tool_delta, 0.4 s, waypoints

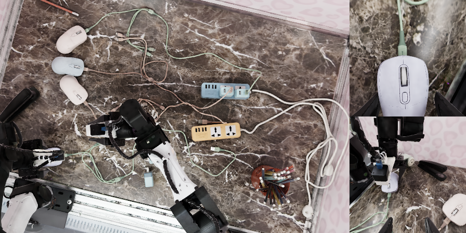R -237 1047 -1, -93 35 -8, -8 1 100, 44. L -416 1142 -93, 23 97 -9, 11 -11 -99, 74. Camera 1169, 1 100 4, 100 -1 0

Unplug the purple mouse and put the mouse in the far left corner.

R500500500500500500501 L504494501502502500501
